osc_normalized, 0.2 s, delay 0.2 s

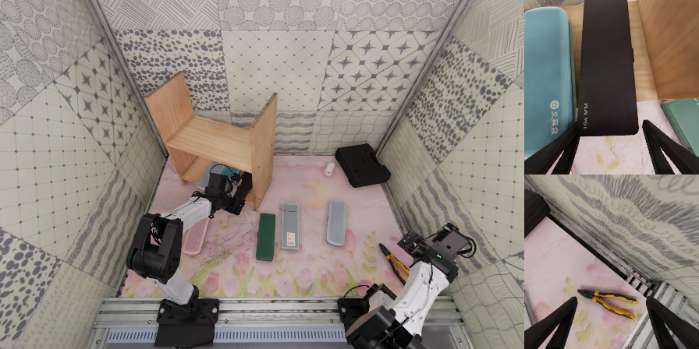R 152 -485 152, 41 -50 -76, -77 -64 0, 92. L 392 176 85, 53 -30 -80, -49 -87 0, 82. Camera -122 63 898, 63 -1 -78, 0 -100 1

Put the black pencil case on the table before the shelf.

[0.000, 0.000, 0.000, 0.000, 0.000, 0.000, -1.00, 0.027, -0.017, -0.003, 0.004, 0.002, 0.001, -0.78]
